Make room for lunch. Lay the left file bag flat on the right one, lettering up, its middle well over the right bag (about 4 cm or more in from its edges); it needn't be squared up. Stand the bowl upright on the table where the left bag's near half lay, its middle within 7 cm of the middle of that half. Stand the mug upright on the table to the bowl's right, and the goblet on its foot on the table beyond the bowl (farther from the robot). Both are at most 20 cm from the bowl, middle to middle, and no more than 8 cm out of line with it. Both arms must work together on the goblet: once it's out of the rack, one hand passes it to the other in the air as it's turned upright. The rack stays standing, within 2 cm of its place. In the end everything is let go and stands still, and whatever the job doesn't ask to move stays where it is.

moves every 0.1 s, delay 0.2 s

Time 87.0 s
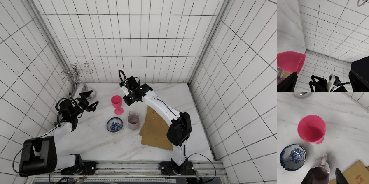C550 R482668375463584540573500568036 L425666380557508582479405524093

R499503500
R499503500
R499503500
R500503500
R500503500
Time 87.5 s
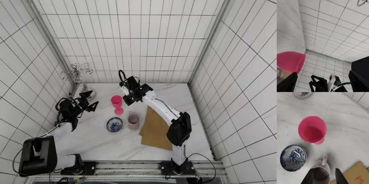C550 R482668375462583540573500568036 L425666380557508582479405524093

R500503500
R500503500
R500503500
R500503500
R500503500
R500503500
R500503500
R500503500
R500503500
R500503500
R500502500
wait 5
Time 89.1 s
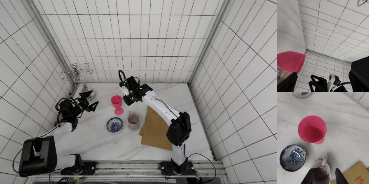C550 R481668375463584540573500568036 L425666380557508582479405524093

hold
hold
hold
hold
hold
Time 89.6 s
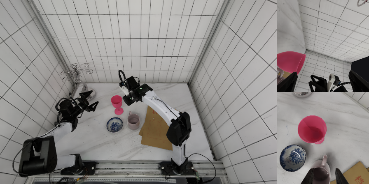C550 R481668375463584540573500568036 L425666380557508582479405524093

done
